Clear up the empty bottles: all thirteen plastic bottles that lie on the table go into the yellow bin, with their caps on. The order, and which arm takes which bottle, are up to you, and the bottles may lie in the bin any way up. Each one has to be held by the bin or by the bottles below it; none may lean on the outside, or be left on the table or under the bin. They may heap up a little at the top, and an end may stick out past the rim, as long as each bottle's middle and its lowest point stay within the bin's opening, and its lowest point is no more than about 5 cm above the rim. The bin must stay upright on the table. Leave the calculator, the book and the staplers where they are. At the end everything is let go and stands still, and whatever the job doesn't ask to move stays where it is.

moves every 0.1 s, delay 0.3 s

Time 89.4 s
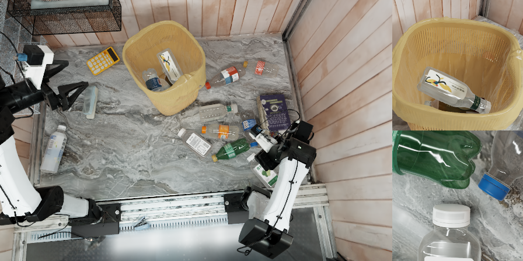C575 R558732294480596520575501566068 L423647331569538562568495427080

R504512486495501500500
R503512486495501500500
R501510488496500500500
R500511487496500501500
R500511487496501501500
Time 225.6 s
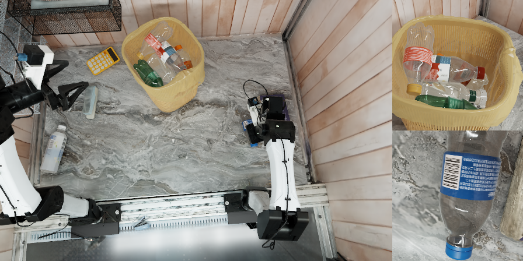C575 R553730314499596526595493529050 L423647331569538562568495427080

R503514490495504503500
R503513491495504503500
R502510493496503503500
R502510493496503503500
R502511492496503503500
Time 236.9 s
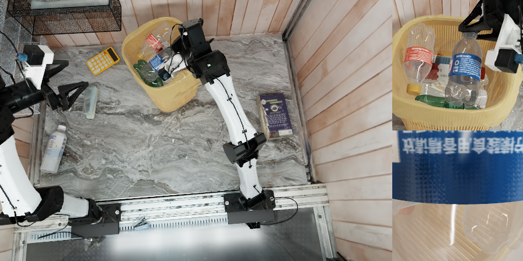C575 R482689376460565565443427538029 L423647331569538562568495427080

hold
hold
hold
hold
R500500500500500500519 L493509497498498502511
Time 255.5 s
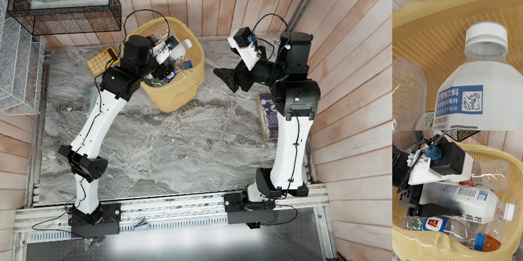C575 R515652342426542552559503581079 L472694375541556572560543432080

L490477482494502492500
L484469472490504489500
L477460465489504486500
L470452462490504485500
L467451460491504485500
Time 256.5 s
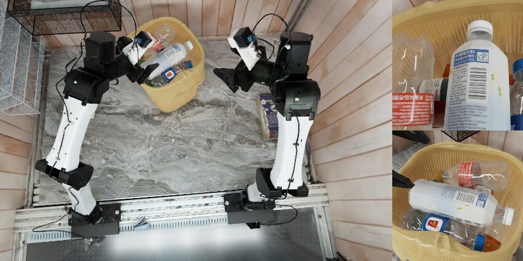C575 R515652342426542552559503581079 L460676362555555563563522425080

L474485469491503491500
L474486469491503491500
L474485468492503491500
L474483467493502491500
L475482465494502490500
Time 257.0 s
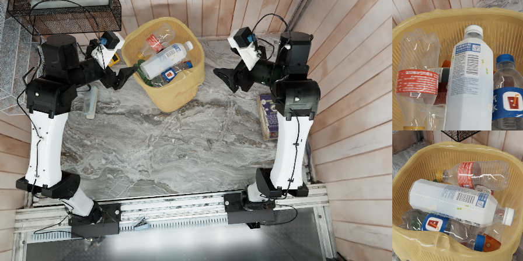C575 R515652342426542552559503581079 L447664351562550561564513424080

L475483465494502490500
L476485468494502490500
L485492477494502493500
L487495481494502494500
L488495484495501494500
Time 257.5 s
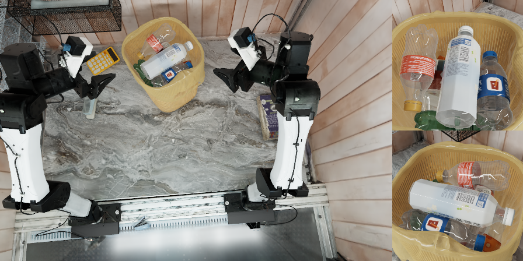C575 R515652342426542552559503581079 L435654340567544560566504425080

L485492485497500495500
L488491486498500496500
L492491486499500496500
L493492488499500497500
L493494489
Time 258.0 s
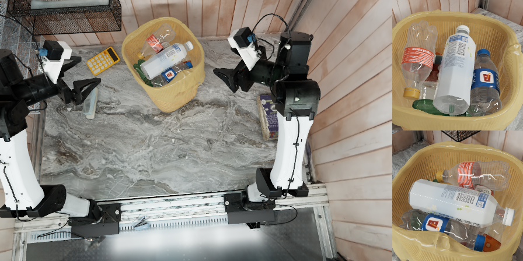C575 R515652342426542552559503581079 L428651335568542560567497426080

L493497491498500497500
L495498493
L494499494498500498500
L494499494498499498500
L494499494
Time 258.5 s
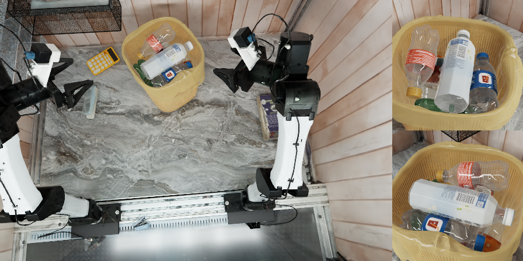C575 R515652342426542552559503581079 L425648332569539561568497426080

L496499495
L498500495
L499501496
L500501497
L499501497
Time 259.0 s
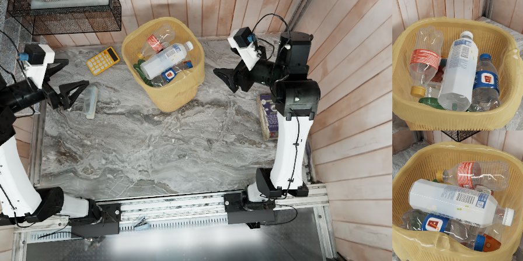C575 R515652342426542552559503581079 L423647332568538563569496427080

L499500497
L500500497
hold
L500502501
L500502501
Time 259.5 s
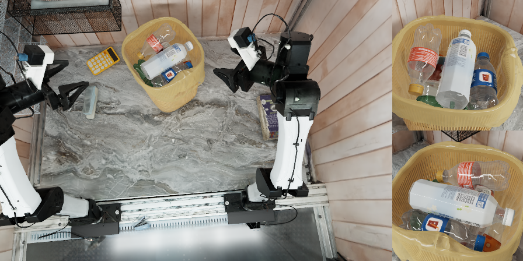C575 R515652342426542552559503581079 L423647331568538562569495427080

L500502502
L500501502
L499501503
L500501502
L499502503
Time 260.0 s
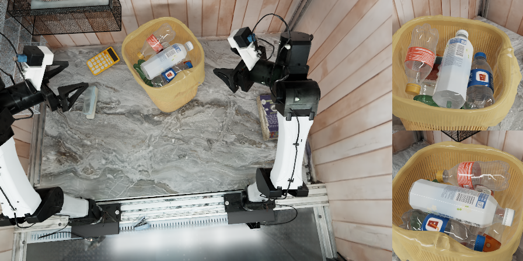C575 R515652342426542552559503581079 L423647330569538562568495427080

L499503503
L499503503
L500502503
L500503503
L500502503
L500502502
L500502502
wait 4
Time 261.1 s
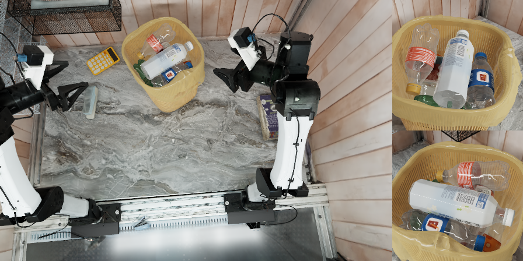C575 R515652342426542552559503581079 L423647330569538562568494427080

hold
hold
hold
hold
hold
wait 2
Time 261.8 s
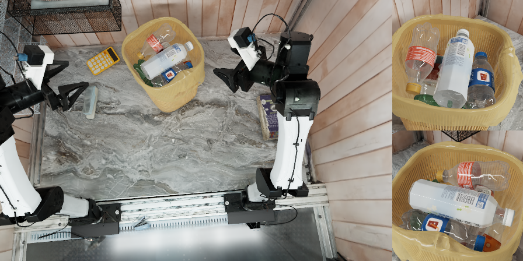C575 R515652342426542552559503581079 L423648331569539561568494427080

hold
hold
hold
hold
hold
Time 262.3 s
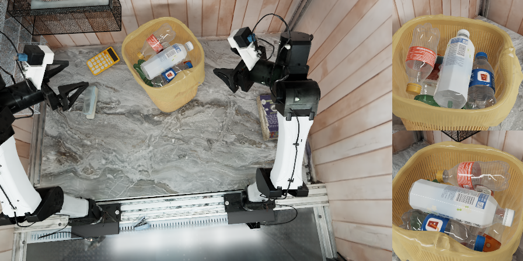C575 R515652342426542552559503581079 L423648331569539562568494427080

done
